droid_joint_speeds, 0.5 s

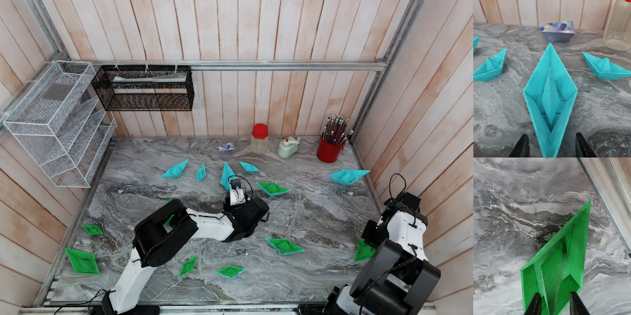R joints -39 78 49 -51 1 -4, 193 -464 71, 13 -9 -99, -57 -82 0, 26. L joints -55 128 75 8 -61 -41, 397 -16 58, 92 19 -34, 20 -98 0, 36. Camera -141 -28 901, 65 0 -76, -1 -100 -1

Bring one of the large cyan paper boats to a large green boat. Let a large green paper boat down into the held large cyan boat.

[-0.01, 0.00, 0.00, 0.00, 0.00, -0.01, 0.73, 0.00, 0.00, 0.00, 0.00, 0.00, 0.00, 0.61]
